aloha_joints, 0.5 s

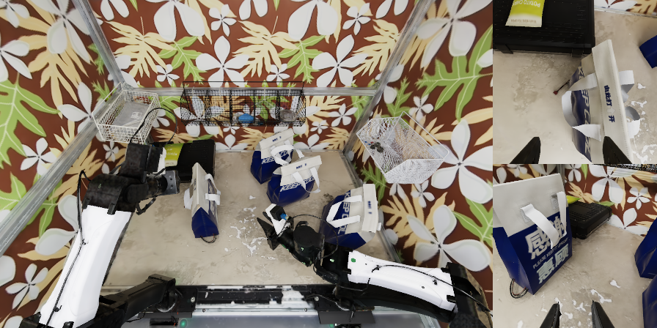R joints 64 53 28 12 23 4, 199 -29 228, 72 65 -23, 67 -74 2, 27. L joints -13 67 92 -74 -8 -16, 273 270 337, 64 0 -77, 9 -99 7, 52. Camera -97 26 839, 66 0 -75, -1 -100 -1
[-0.223, 1.177, 1.603, -1.299, -0.132, -0.286, 0.55, 1.111, 0.929, 0.488, 0.203, 0.400, 0.065, 0.29]

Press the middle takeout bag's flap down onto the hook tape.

[0.012, 1.119, 1.590, -1.289, 0.121, -0.047, 0.55, 1.111, 0.929, 0.488, 0.203, 0.400, 0.065, 0.29]
